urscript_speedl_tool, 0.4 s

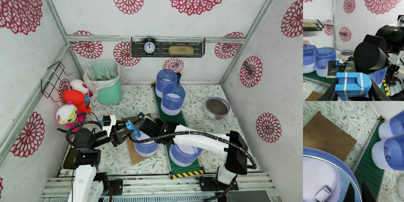R 32 702 393, -9 69 71, 65 -50 57, 10. L -86 576 305, 92 -6 39, 39 -9 -92, 44. Camera 888, 2 78 62, 100 -2 0

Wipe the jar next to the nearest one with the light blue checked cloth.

speedl(in_tool([0.000, 0.000, 0.000, 0.00, 0.00, 0.00]), a=5) # right
rq_move(255) # right
speedl(in_tool([-0.100, 0.033, 0.043, -0.07, 0.03, 0.07]), a=5) # left
rq_move(255) # left
